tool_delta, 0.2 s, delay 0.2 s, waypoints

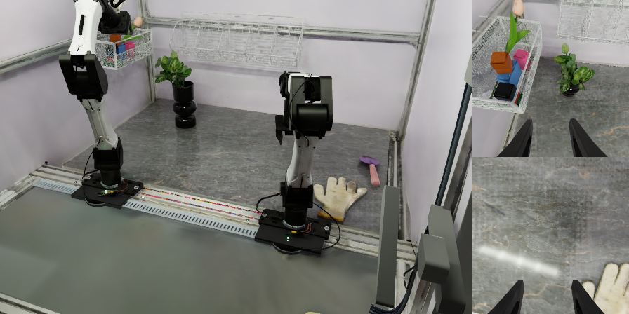R 174 604 1168, 0 94 34, 100 0 -2, 52. L -382 299 1396, 17 58 80, 98 0 -21, 42. Camera 735, 0 49 87, 100 0 0

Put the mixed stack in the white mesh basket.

R500499500500500499501 L496498507502499499499
